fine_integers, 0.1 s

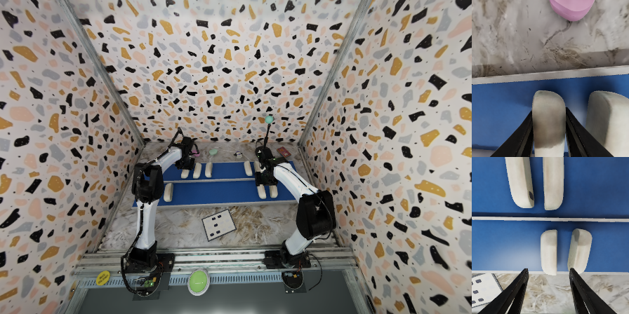R 333 -224 123, 26 1 -97, 4 -100 0, 59. L 492 220 49, 26 11 -96, -6 -99 -13, 38. Camera -139 -40 873, 66 -4 -75, -3 -100 3
33316,-22398,12278,-31132,-630,-4115,5851,49241,22032,4882,-29898,1090,-3881,3781

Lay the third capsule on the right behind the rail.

34724,-21962,9133,-32073,-950,-4230,5888,48990,22245,5228,-29890,968,-3738,5194
